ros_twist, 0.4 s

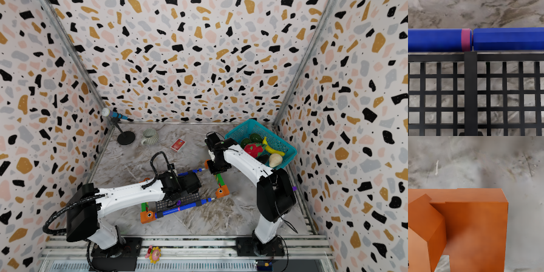R 307 -130 120, 14 5 -99, 32 -95 0, 16. L 212 65 116, 45 12 -89, 28 -96 1, 8. Camera -114 -55 889, 64 -1 -76, 0 -100 1

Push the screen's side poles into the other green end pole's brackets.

right_twist: {linear: {x: 0.001, y: -0.001, z: 0.001}, angular: {x: 0.01, y: -0.01, z: 0.00}}
right_gripper: {position: 0.001}
left_twist: {linear: {x: 0.001, y: 0.000, z: 0.000}, angular: {x: 0.00, y: 0.00, z: 0.01}}
left_gripper: {position: 0.000}
